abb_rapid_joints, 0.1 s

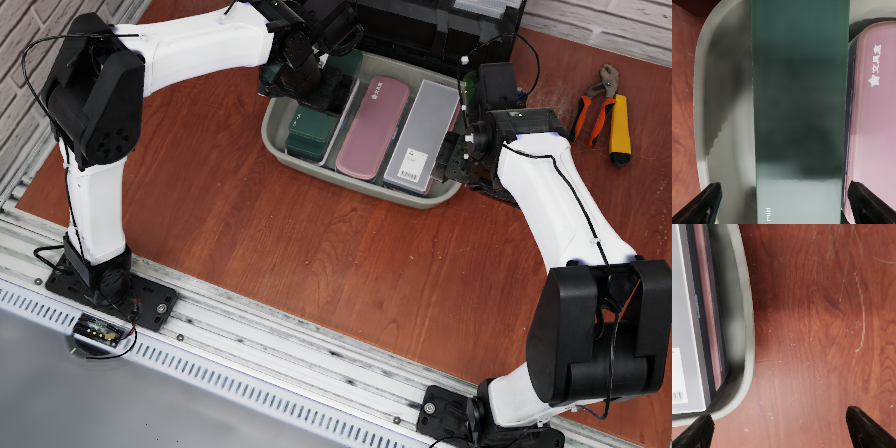R joints 25 90 70 -52 9 27, 325 -185 131, 32 -3 -95, -6 -100 1, 87. L joints -28 111 89 -51 -9 -27, 394 118 102, 31 0 -95, -1 -100 0, 87. Camera -142 -123 898, 38 14 -91, 35 -94 0
T_ROB_R: MoveAbsJ [24.9,90.3,69.8,-52.4,9.4,26.6], vmax, fine, tool0;
T_ROB_R: g_MoveTo 86.8;
T_ROB_L: MoveAbsJ [-28.3,111.2,88.6,-50.6,-9.0,-26.6], vmax, fine, tool0;
T_ROB_L: g_MoveTo 86.8;

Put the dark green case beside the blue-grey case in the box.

T_ROB_R: g_MoveTo 87.2;
T_ROB_L: MoveAbsJ [-28.8,106.4,86.2,-53.2,-9.3,-26.5], vmax, fine, tool0;
T_ROB_L: g_MoveTo 87.4;
